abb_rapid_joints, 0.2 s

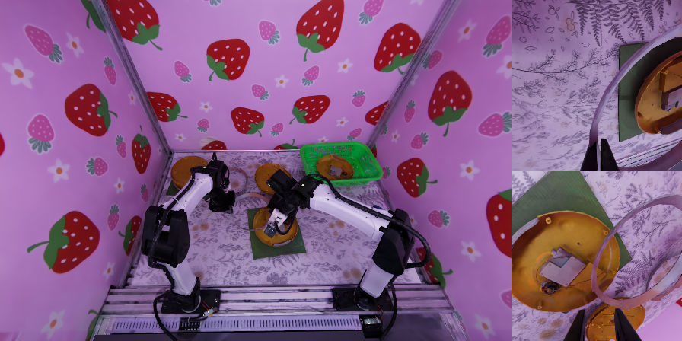R joints 49 101 89 -59 -5 -103, 262 2 155, 17 30 -94, 45 83 34, 25. L joints -13 100 79 -66 17 -15, 306 179 108, -4 -31 -95, 1 -95 30, 3. Camera -118 77 874, 64 -1 -77, -1 -100 0
T_ROB_R: MoveAbsJ [49.1,101.0,89.1,-59.3,-4.8,-102.9], vmax, fine, tool0;
T_ROB_R: g_MoveTo 25.0;
T_ROB_L: MoveAbsJ [-13.5,100.2,79.0,-66.3,17.4,-14.7], vmax, fine, tool0;
T_ROB_L: g_MoveTo 3.3;

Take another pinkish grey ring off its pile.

T_ROB_R: g_MoveTo 26.0;
T_ROB_L: MoveAbsJ [-13.3,98.5,79.3,-66.1,19.0,-13.9], vmax, fine, tool0;
T_ROB_L: g_MoveTo 0.8;
